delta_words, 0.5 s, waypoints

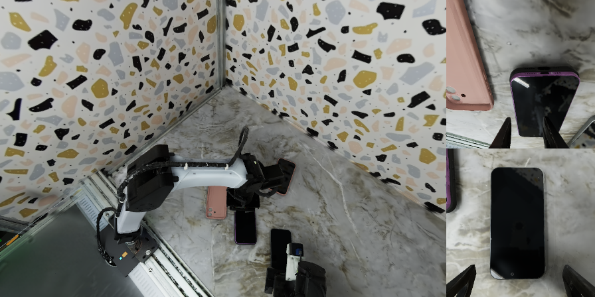R 190 727 -1, 4 89 45, 99 1 -11, 92. L 60 717 188, -3 99 -17, 100 2 -5, 31. Camera 769, 0 86 51, 100 0 0

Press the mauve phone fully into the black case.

R left 1 up 7 away 5 tipaway 2 ccw 1 open 1 L right 12 down 2 near 17 tipaway 1 ccw 1 tipright 1 close 1
